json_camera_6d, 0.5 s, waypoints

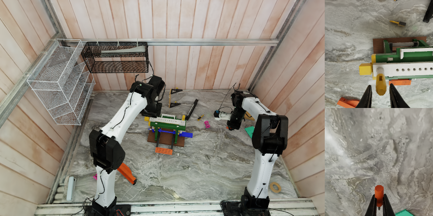R 396 117 1003, 1 65 76, 46 -68 57, 10. L -53 34 856, 3 39 92, 98 15 -10, 26. Camera 887, 0 -63 -78
{"right": {"position": [0.396, 0.117, 1.003], "rotation": [-0.887, -0.347, 0.306, 0.462, -0.678, 0.571], "gripper": 0.010}, "left": {"position": [-0.053, 0.034, 0.856], "rotation": [0.181, -0.906, 0.384, 0.983, 0.155, -0.098], "gripper": 0.026}}

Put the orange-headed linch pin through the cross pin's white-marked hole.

{"right": {"position": [0.388, 0.105, 0.979], "rotation": [-0.890, -0.353, 0.289, 0.457, -0.691, 0.561], "gripper": 0.000}, "left": {"position": [-0.055, 0.033, 0.849], "rotation": [0.196, -0.905, 0.378, 0.980, 0.164, -0.115], "gripper": 0.027}}
